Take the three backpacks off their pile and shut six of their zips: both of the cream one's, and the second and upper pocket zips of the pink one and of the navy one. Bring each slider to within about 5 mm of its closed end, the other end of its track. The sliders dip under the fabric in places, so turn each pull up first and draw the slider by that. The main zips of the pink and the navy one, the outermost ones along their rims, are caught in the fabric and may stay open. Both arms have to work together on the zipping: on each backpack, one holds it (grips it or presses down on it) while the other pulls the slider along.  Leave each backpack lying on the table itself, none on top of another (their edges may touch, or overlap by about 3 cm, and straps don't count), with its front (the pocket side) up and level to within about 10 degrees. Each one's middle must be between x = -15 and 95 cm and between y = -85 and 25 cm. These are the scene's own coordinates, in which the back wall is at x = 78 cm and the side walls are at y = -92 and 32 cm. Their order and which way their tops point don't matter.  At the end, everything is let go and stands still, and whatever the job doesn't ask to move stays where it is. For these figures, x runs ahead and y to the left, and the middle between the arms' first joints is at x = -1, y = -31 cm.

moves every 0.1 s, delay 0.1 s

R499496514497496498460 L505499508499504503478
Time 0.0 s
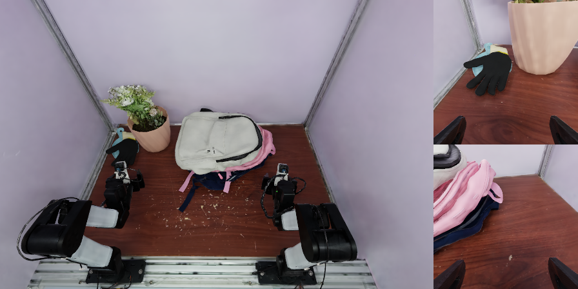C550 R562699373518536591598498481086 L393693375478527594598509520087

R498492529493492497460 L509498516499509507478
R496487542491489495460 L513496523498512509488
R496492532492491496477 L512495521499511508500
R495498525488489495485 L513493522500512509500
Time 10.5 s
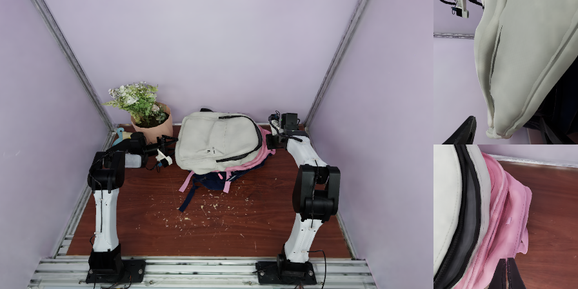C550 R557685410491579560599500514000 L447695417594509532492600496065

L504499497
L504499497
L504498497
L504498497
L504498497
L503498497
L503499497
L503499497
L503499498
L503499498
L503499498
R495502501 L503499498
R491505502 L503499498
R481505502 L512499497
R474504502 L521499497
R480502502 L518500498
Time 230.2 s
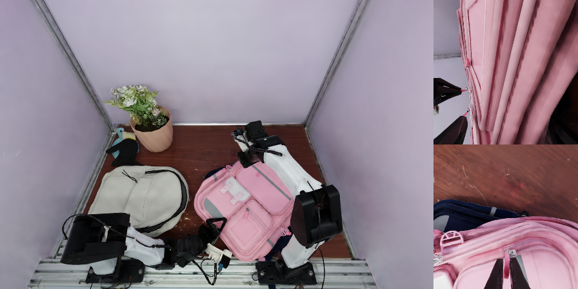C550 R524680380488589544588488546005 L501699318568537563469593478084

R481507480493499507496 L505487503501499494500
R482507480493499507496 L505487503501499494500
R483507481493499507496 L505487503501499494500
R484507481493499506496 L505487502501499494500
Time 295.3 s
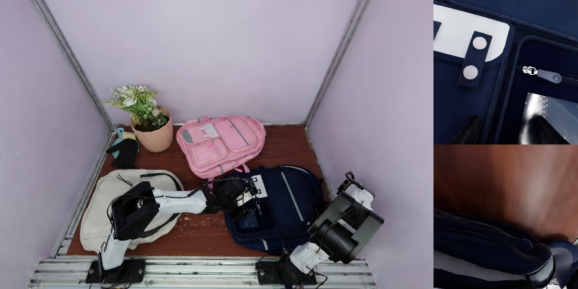C550 R588709322472596496504497400011 L524709342558578523537500407057

R504502501500500498491 L470547483492501517500
R503502501500500498492 L470547483492501517500
R503502501500499498492 L470547483492501517500
R503501500 L470547483492501517500
R503501500 L470547483492501517500
R503501500 L470547483492501517500
R503502500 L470547483492501517500
R503501500 L470547483492501517500
R503501500 L470547483492501517500
R503501500 L470547483492501517500
R503502500 L470547483492501517500
R502499500500500492492 L470547483492501517500
R500497500501500485492 L470547483492501517500
R500496500501500478492 L470547483492501517500
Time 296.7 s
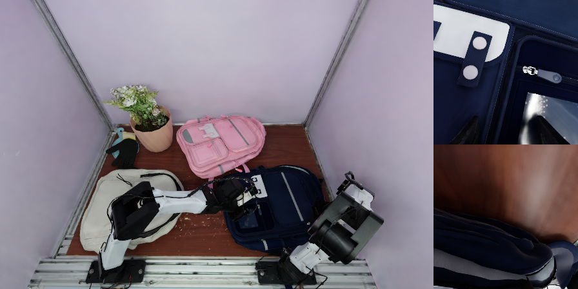C550 R588709322475597497503497400009 L524709342558578523537500407057

R502496501502500475492 L470547483492501517500
R502495501501500476492 L470547483492501517500
R502495500501500476492 L470547483492501517500
R501494500501501476492 L470547483492501517500
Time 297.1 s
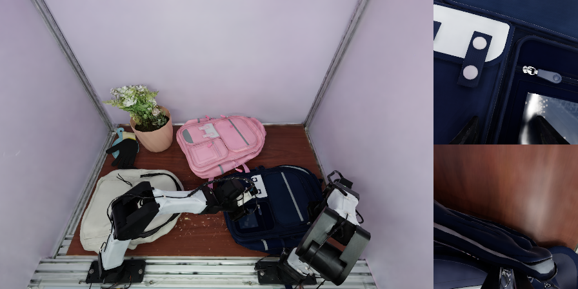C550 R589709322502600498503498400009 L524709342558578523537500407057

R501494500501501476492 L470547483492501517500
R500494500501501476492 L470547483492501517500
R500493499501501476492 L470547483492501517500
R499493498501501476492 L470547482492501517500
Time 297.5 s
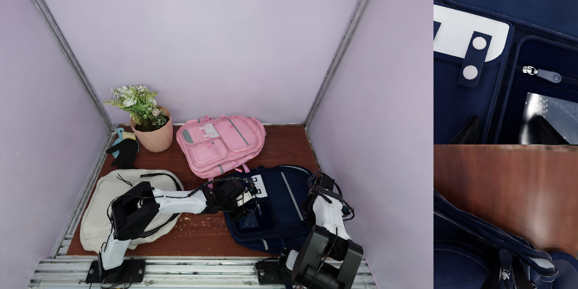C550 R589708323528596499504498400009 L524709342558578523537500407057

R499492498501501476492 L470547482492501517500
R499492498501501477492 L470547482492501517500
R499492498501501477492 L470547483492501517500
R499492498502501477492 L470547482492501517500
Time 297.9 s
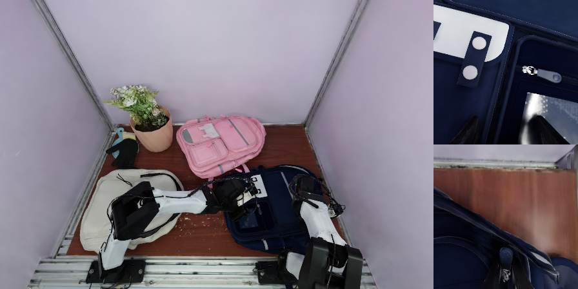C550 R589708323552586500503498400009 L523709342558578523537500407057

R499491498502501476492 L470547482492501517500
R498491498502501476492 L470547482492501517500
R498491498502501475492 L470546483492501517500
R509492502502493483492 L471546482492501516500
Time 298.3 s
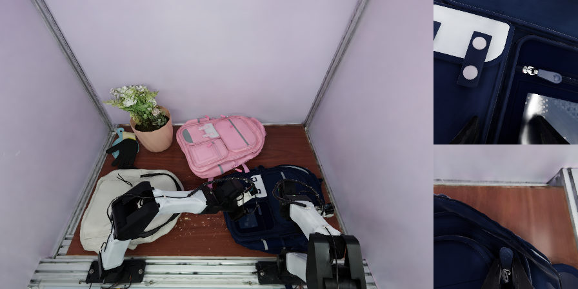C550 R589707323572570501502499400009 L523709342558578523537500407057

R520492507501484490492 L471546482492501516500
R527493513500477496492 L471547482492501517500
R531493518497473496492 L470547482492501517500
R528493524495470496492 L468547483492501517500
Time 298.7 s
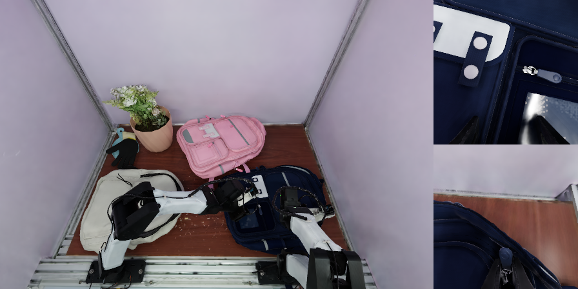C550 R594707324576563514514505401010 L525709341559577523536500407057

R524494528494467495492 L466547485492500518500
R519494531494464495492 L464547488492499519500
R516494533494462495492 L463547490493498519500
R507495527494469495492 L462547492494497519500
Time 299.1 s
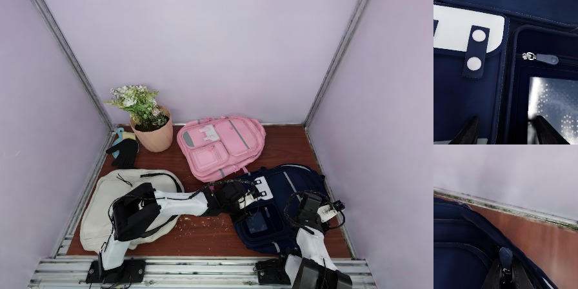C550 R603707329572562531534507406010 L526709338561577519533498405057

R504494528494470495491 L462547493494497520500
R503494526494471494491 L462547493494497520500
R503496525494471495491 L462547493494497520500
R500496520494476495492 L462546493494497519500
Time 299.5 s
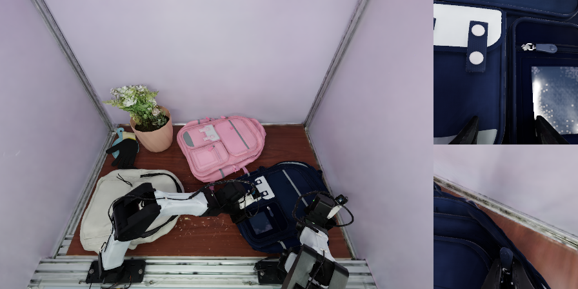C550 R607706335565562544551507414010 L527709338562577519532497405057

R498496518493478494491 L462546494494497520500
R498496516493480494491 L461546494494496520500
R500496516493480494491 L462546494494496520500
R500496516493480495492 L462546494494496520500
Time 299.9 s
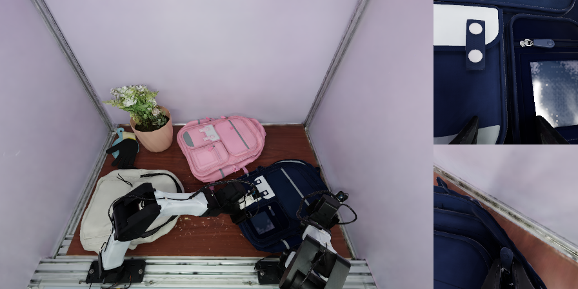C550 R608706338560561552561507421010 L527709338562577518532497405057

R500496515494480494491 L462546494494496520500
R499496515494480494491 L461546494494496520500
R499496512494483494491 L462546494494496520500
R498496509494486494491 L462546494494496520500
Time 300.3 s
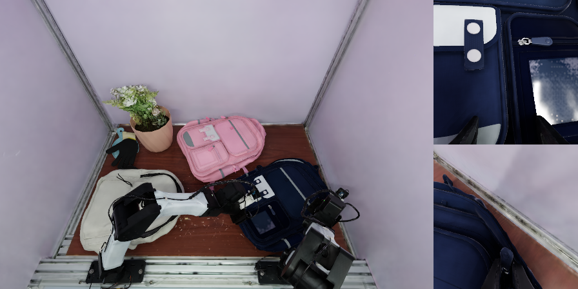C550 R609706341554561557568507427010 L527709338562577518532497405057

R497496507494489495491 L461546494494496520500
R497497505495490495491 L461546494494496520500
R497497505495491495491 L462546494494496520500
R497497505495491495491 L462546494494496520500
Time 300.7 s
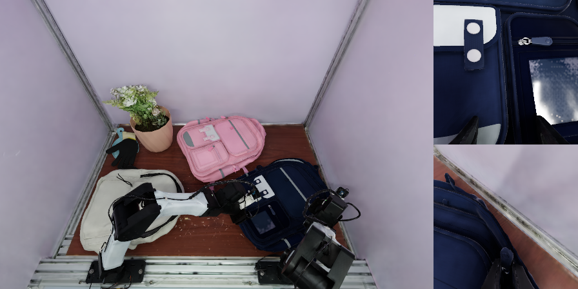C550 R609706342553561558570506429010 L527709338562577518532497405057

R497496505495491495492 L462546494494496520500
R497497505495491495491 L462546494494496520500
R497497505495491495492 L462546494494496520500
R497497505495491495492 L462545494494497519500
R497497505495491495492 L462545494494497519500
R497497505495491495491 L462545494494497519500
R497497505496492496492 L462545494494497519500
R498497505496492496491 L462545494494497519500
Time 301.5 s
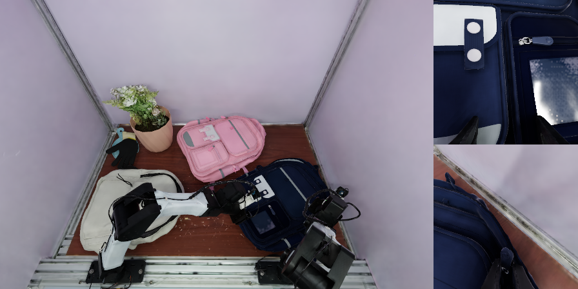C550 R609706342553562558571505430010 L526710338561577519532497405057

R498497504496493496491 L463544493494497519500
R498497503497493496491 L463544493494497519500
R498497503497494495491 L463544493494497519500
R498498503497494495491 L463544493494497519500
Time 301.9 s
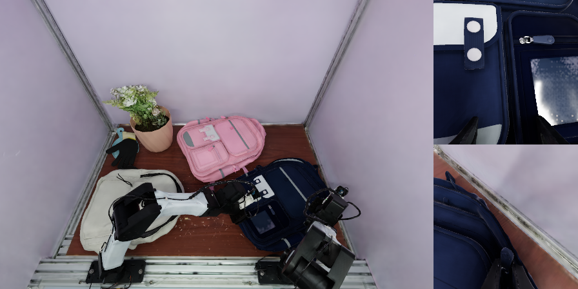C550 R609706342552562558572505430010 L526710338561577519532497405057

R498497503497494495491 L463544493494497519500
R498497503497494495491 L463544493494497519500
R498497503497494495491 L463544493494497519500
R498497503497494496491 L463544493494497519500
R498497503497494496491 L463544493494497519500
R498498503497494496491 L463544493494497519500
R498497503497494496491 L463544493494497519500
R499498502498496497491 L473532495496498514500
R499499501499497498491 L483520497497499509500
R499499501499498498491 L485518497498499508500
L487505498498499506500
R499499500499499499491 L490492499498499505500
L493478500499499503500
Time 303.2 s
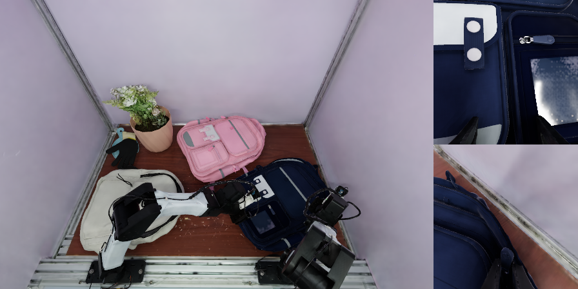C550 R609706342552563558572505431010 L526710338561577519532497405057

R500499500500500500491 L496465501500499501500
L489453505501497500500
R502499499 L482442509502494499500
R502499499 L480438511502493498500
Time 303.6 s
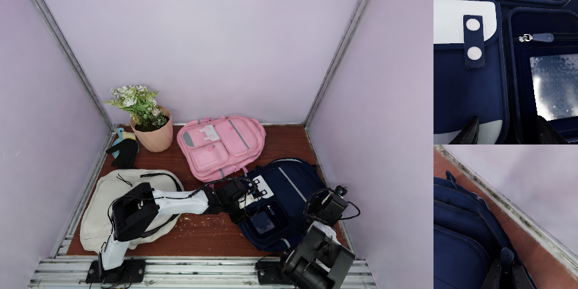C550 R608706343551563559573505432010 L524708338557581517533497406057

R500498496500503499491 L477438512503492497500
R499498494500506499491 L473443511502491498500
R497498493500506499491 L471452508502492500500
R495499489500510500491 L467453507502491500500
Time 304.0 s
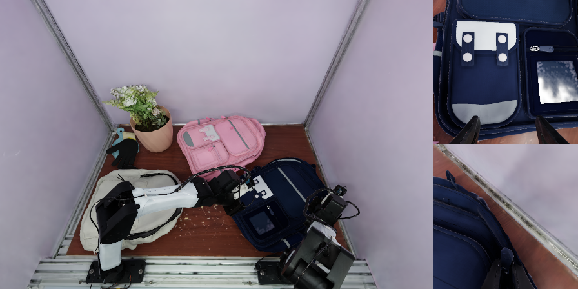C550 R607706343550563559574505432010 L517694342555580522541498409057

R494500485500513500491 L465454505502491501500
R495501483501515500491 L466456504502492500500
R494502479501519501491 L475466502501494500500
R493502475501522501491 L485476500501496499500
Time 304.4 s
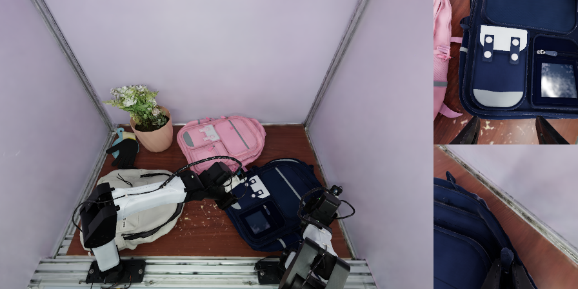C550 R603705342553563557571504430010 L508685344552581527548499412057

R491501471501526501491 L492485498
R492502468501528500491 L495485498
R493503466501530500491 L496484499
R497503466502530500491 L496484499
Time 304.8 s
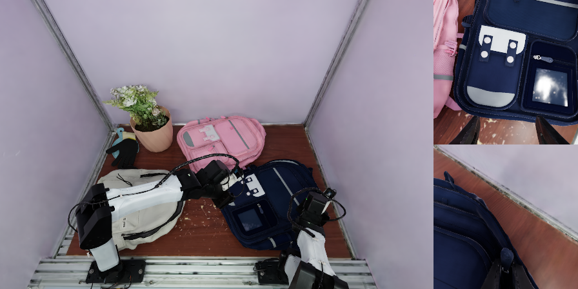C550 R596705338558563551564503423010 L506684344551582528550498413057

R502502468502528499491 L496484499
R505501470502526499491 L496483499502500498500
R506499473503525498491 L497483499502500498500
R507496475503523497491 L497483499502500498500
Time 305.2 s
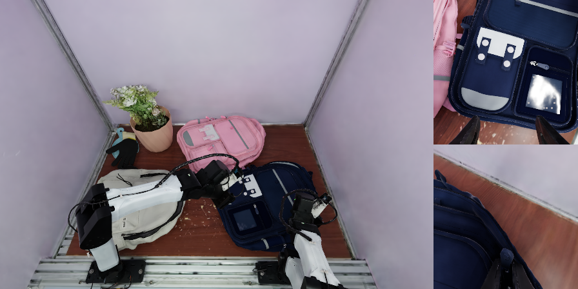C550 R592706333563565542553503415010 L506684344550582527550498413057

R507496477503522497491 L497483499503500498500
R507496477503521497491 L498482500503500497500
R507496478503521497491 L498482500503500497500
R506494479504521497491 L498482499503500497500
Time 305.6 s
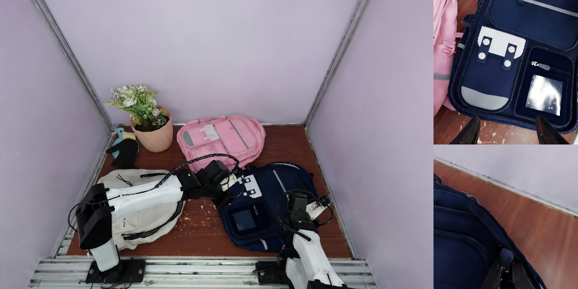C550 R590706330567565536546502411010 L506684344550582527550499413057

R508494482504519497491 L498482499503500497500
R509494484505517496491 L498482500503500497500
R511494486505514496491 L498482500503500497500
R511494487505513496491 L498482499503500497500
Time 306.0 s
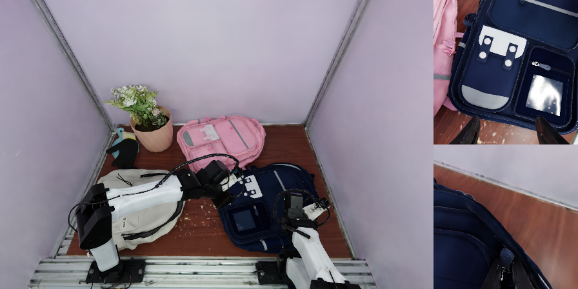C550 R589706328569565532541502409010 L506684344550582527550499413057

R511494489504512496491 L498483499503500497500
R510495489504512496491 L498482499503500497500
R510494489504512496491 L498482499503500497500
R510494490504511496491 L498482500503500497500
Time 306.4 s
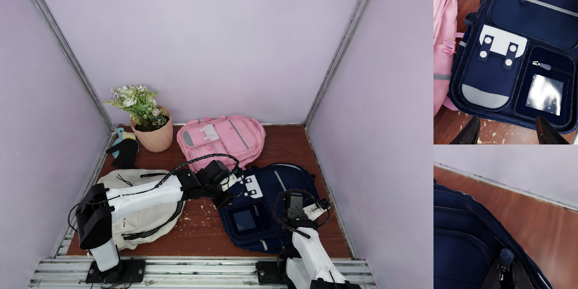C550 R590706328569565531540502408010 L506684344550582527550499413057

R510494490504511496491 L498482500503500497500
R510494490504511496491 L498482499503500497500
R510494491504511496491 L498482499503500497500
R510494491504511496491 L498482499503500497500
R510494491504511496491 L498482500503500497500
R510494491504511496491 L498482500503500497500
R510494491504511496491 L498483500502500497500
R509494492504510497491 L498485499502500498500
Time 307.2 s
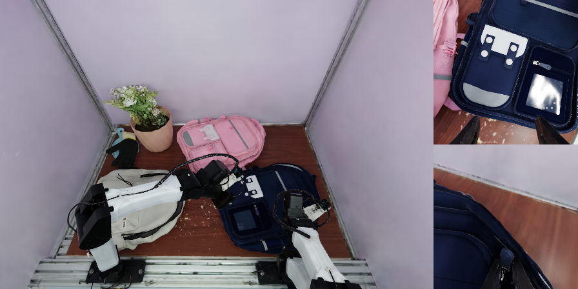C550 R590706327570565530538502408010 L506684344550582528550499413057

R508494492504509497491 L498485499502500498500
R508494493504508497491 L498485499502500498500
R507494494504508497491 L498485499502500498500
R507494494504508497491 L499485500502500497500
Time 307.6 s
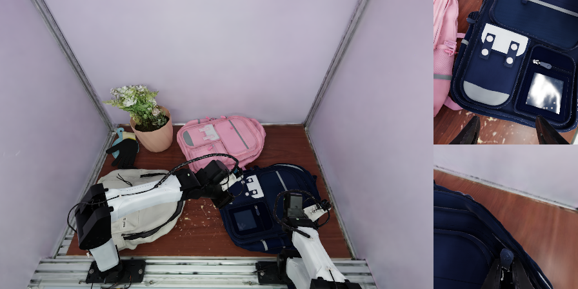C550 R590706327570565529537502407010 L506684344550582528550499413057

R507495494504508497491 L499486500502500497500
R508494494504508497491 L500488500
R507494494504508497491 L500490500
R507494494504508497491 L500490500
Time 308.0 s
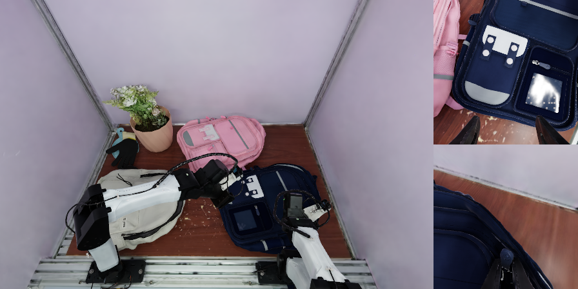C550 R590706327570565529537502407010 L506682344551581528550499413057

R507494494504508497491 L500490500
R508494493504508497491 L500490500
R506495495503506498491 L508502497502503498500
R504496496502504498491 L517514495502505498500
R503498497502504499491 L518517495501505498500
R502499497501502499491 L522531493500507500500
R501500498500501500491 L525543491500509502500
R501499499 L522542491500508502500
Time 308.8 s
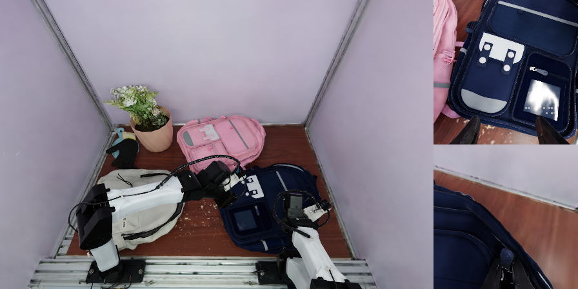C550 R590706327570565529537502407010 L510684344554579529548499412057

L523543489499509502500
L526541490500510500500
L524534491500509499500
R501499499 L520534491500508499500
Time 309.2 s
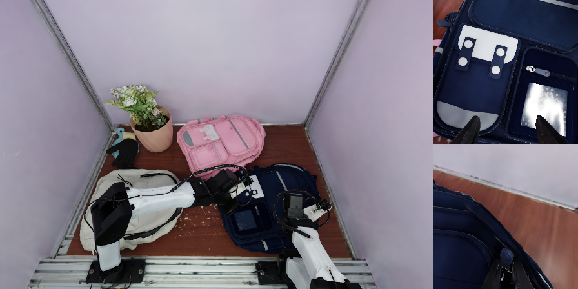C550 R590706327570565529537502407010 L516695342553581526543500410057

L516532492499507499500
L512532493499505499500
L508537493499505500500
L499539490497504504500
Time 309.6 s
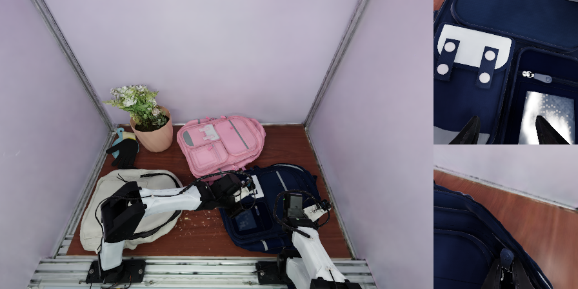C550 R590706327570565529537502407010 L520702342555580524540500408057

L493537488496504507500
L491533487495504508500
L493527488496503506500
L491529487495503507500
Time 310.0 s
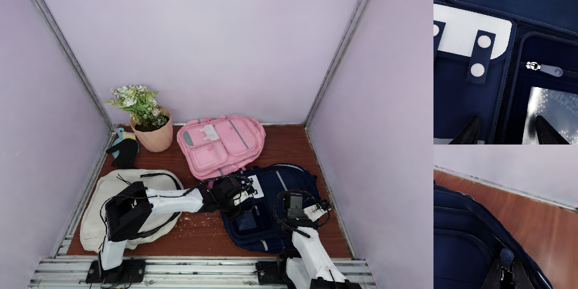C550 R590706327570565529537502407010 L518708341553582523539500408057

L489530486495503508500
L489530486495503508500
L488532486495503509500
L487533485494503510500
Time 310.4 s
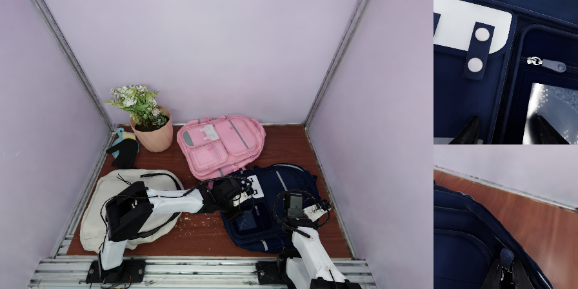C550 R590706327570565529537502407010 L518709341552582522539500408057

L486535485494503510500
L484536484493503511500
L483536484493503511500
L484536484493503511500
L484536484493503511500
L484536484493503511500
L484536484493503511500
L484536484493503511500
L484535484493503511500
L484535484493503511500
L484535484493503511500
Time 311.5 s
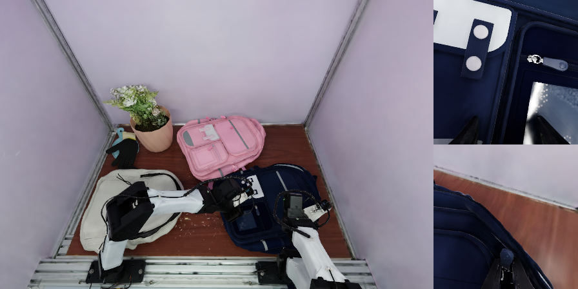C550 R590706327570565529537502407010 L517710341552583522539500408057

R500499500500500500514 L484535484493502511500
R499499500500500500514 L484535484493502511500
R499494500500500500512 L484535484493502511500
R499488502 L484535484493502511500
R500487504499501506500 L484535485493502511500
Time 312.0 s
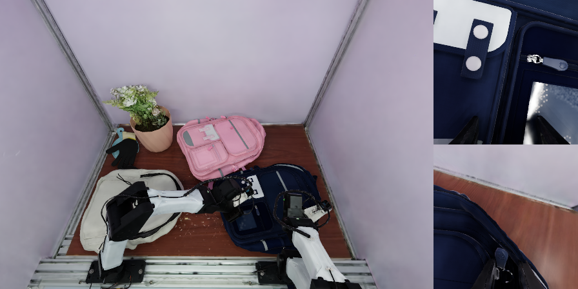C550 R590706326571565527536499407022 L517710341552583522539501408057

R500488505497502512500 L484535485493502511500
R500493506496503517500 L484534485493502511500
R498499504494502521500 L484534485493502511500
R494505503493500523500 L485534485493502510500
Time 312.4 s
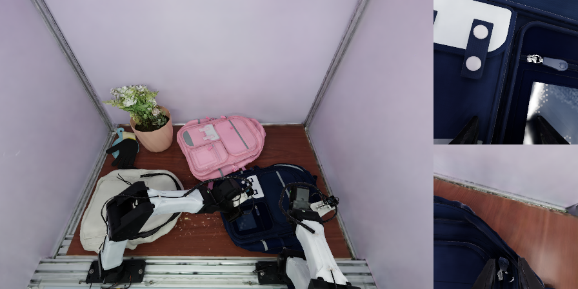C550 R592700327567571522530501405022 L517710340552583522539501408057

R493505504493500524500 L485534485493502510500
R492506504493499524500 L485534485493502510500
R492506505494499524500 L484535484493502511500
R490507504496497519500 L484535484493502511500
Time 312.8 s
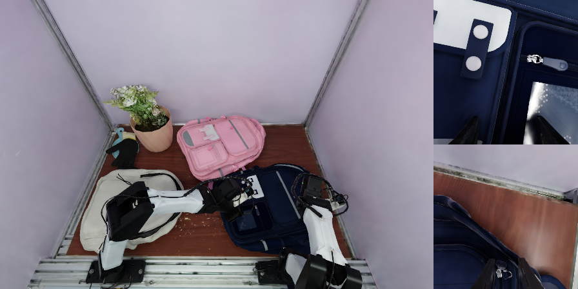C550 R593701326552585511524497403022 L517710340552583522539501408057

R489506504498495514500 L484535484493502511500
R489505504499494509500 L484535484493502511500
R492503505501495506500 L484535485493502511500
R495502506502497503500 L484535484493502511500
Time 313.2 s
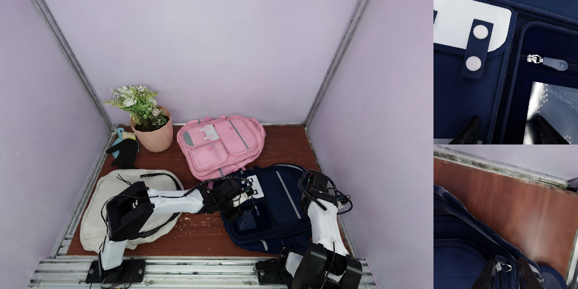C550 R592702326542590507524496403022 L517710340552583522539501408057

R497501507503498502500 L484535485493502511500
R497500507503498502500 L484535485493502511500
R498500507503498502500 L484535484493502511500
R498500507503498502500 L484534485493502511500
R498500507503498502500 L484534485493502511500
R498500507503498502500 L485534485493502510500
R497500507503497502500 L485534485493502510500
R498500507503498501500 L484534485493502510500
R499500506503498501500 L484535484493502511500
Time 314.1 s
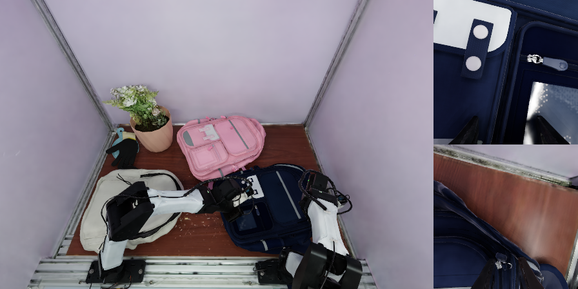C550 R591702326541591507525496403022 L517710340552583522539501408057

R499500506503498501500 L484535484493502511500
R499500506 L484535484493502511500
R500500505 L484535484493502511500
R500500505 L484535484493502511500
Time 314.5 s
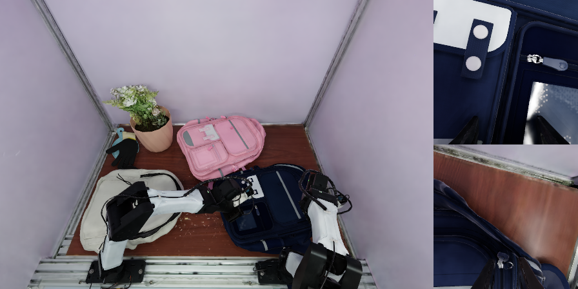C550 R591702326540591508526497403022 L517710340552583522539501408057

R500499504 L484535485493502511500
R500499504 L484535485493502511500
R500499504 L484535485493502511500
R500499504 L484535485493502511500
R500499504 L484534485493502510500
R500499504 L484534485493502510500
R500500503 L484535485493502511500
L484535484493502511500
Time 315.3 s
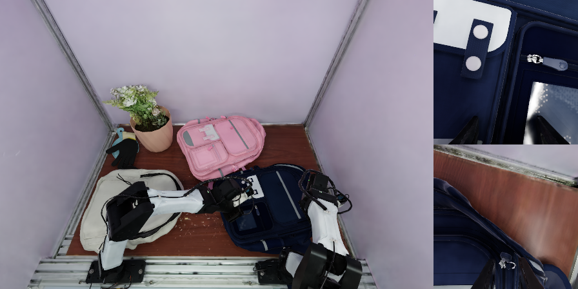C550 R591702327540591509527498404022 L517710340552583522539501408057

L484535485493502511500
L484535484493502511500
L484535485493502511500
L484535485493502511500
L484534485493502511500
L484534485493502511500
L484534485493502510500
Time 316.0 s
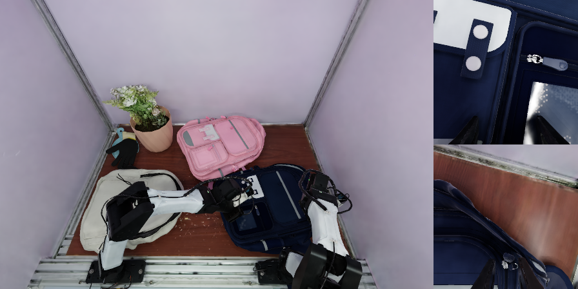C550 R591702328540591511527499404022 L517710340552583522539501408057

R500501498499500500478 L485534485493502510500
R500501499499500500478 L484534485493502510500
R499501499499500500492 L484535484493502511500
L484535484493502511500
